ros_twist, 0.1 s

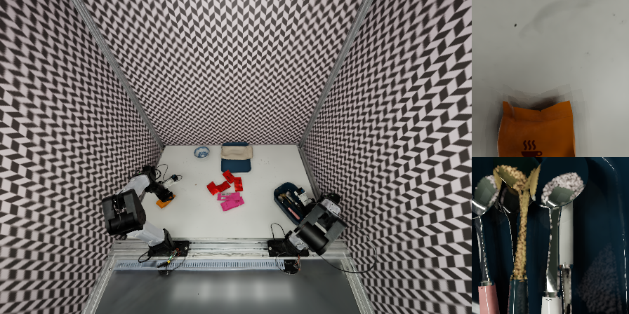R 209 -410 48, 47 29 -84, 51 -86 -1, 12. L 281 376 58, 14 -15 -98, -68 -73 1, 78. Camera -112 -53 899, 63 1 -78, 0 -100 -1

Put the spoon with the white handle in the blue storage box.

right_twist: {linear: {x: 0.000, y: 0.000, z: 0.000}, angular: {x: 0.00, y: 0.00, z: 0.00}}
right_gripper: {position: 0.000}
left_twist: {linear: {x: 0.000, y: 0.000, z: 0.000}, angular: {x: 0.00, y: 0.00, z: 0.00}}
left_gripper: {position: 0.078}
